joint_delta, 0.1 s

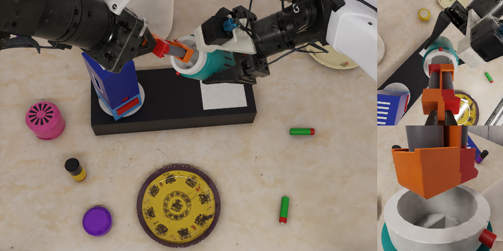R joints 19 110 91 -48 -50 -79, 370 -44 200, 0 82 -58, 94 19 28, 66. L joints -33 95 108 -67 16 3, 317 45 317, 33 -53 -78, -69 -69 19, 6. Camera 3 -2 745, 41 -2 -91, -1 -100 2

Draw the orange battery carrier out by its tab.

R500500500500500500489 L502497504492501502494
